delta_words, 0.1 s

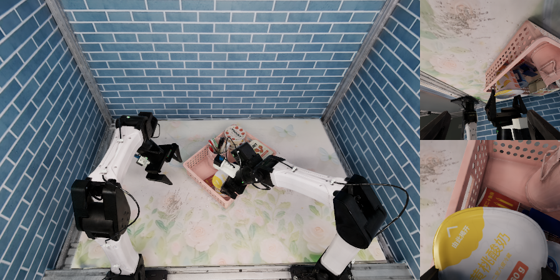R 81 770 430, -42 87 27, 52 -1 86, 84. L -120 681 423, 51 86 -6, 31 -11 95, 89. Camera 874, 1 77 64, 100 -1 0

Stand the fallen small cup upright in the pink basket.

R right 5 down 9 near 4 tipnear 1 tipright 1 close 12 L right 0 tipaway 0 open 1
